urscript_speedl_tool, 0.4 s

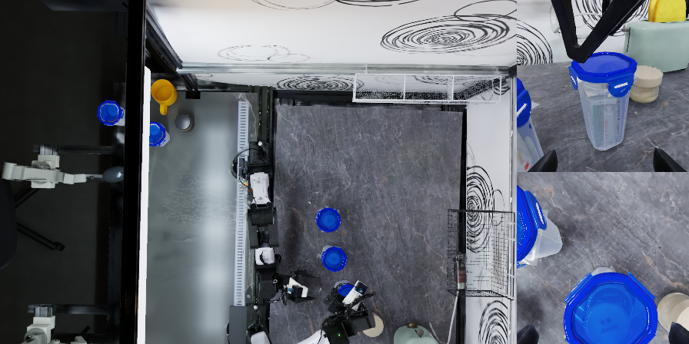R 285 1831 -395, 26 91 32, 85 -6 -52, 95. L 171 1897 -375, 98 10 -20, -20 2 -98, 74. Camera 2016, -1 100 2, 100 1 0

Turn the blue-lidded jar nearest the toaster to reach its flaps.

speedl(in_tool([-0.006, 0.010, 0.018, 0.04, -0.04, -0.03]), a=5) # right
rq_move(0) # right
speedl(in_tool([0.000, 0.000, 0.000, 0.00, 0.00, 0.00]), a=5) # left
rq_move(59) # left
